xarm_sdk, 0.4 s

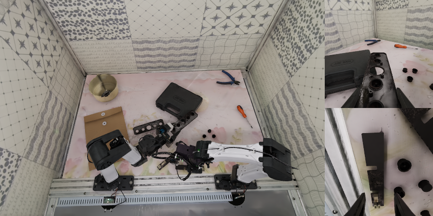R 70 -92 50, 2 4 -100, 100 -9 2, 41. L 238 -10 128, 65 -76 -7, -76 -65 -5, 49. Camera -139 38 977, 51 2 -86, -1 -100 -2
right.set_servo_cartesian([70.5, -91.6, 49.8, 178.9, -2.2, 85.0])
right.set_gripper_position(378)
left.set_servo_cartesian([237.9, -9.5, 128.1, -145.8, -84.9, -83.6])
left.set_gripper_position(447)

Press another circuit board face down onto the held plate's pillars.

right.set_servo_cartesian([68.4, -85.7, 48.9, 179.3, -4.3, 86.2])
right.set_gripper_position(385)
left.set_gripper_position(227)
